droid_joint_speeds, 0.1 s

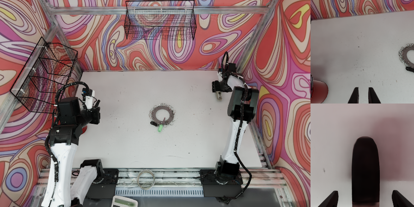R joints -11 134 105 -36 -4 -11, 538 -393 37, 42 -1 -91, 2 -100 2, 70. L joints 5 42 54 -49 11 8, 243 286 268, 79 -14 -60, -17 -99 1, 12. Camera -184 -1 937, 56 2 -83, 1 -100 -2

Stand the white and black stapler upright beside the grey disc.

[-0.02, 0.00, -0.01, 0.01, -0.02, -0.01, 0.21, 0.00, -0.01, -0.01, -0.01, 0.00, 0.00, 0.87]
